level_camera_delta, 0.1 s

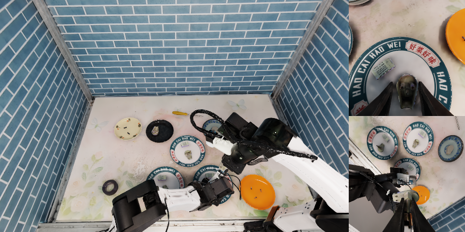R 175 631 285, -18 97 16, 60 -2 80, 12. L 165 878 279, 35 81 47, 79 1 -61, 49. Camera 899, -1 79 62, 100 1 0

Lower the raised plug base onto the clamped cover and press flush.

R500500500500500500488 L477471481501497500500
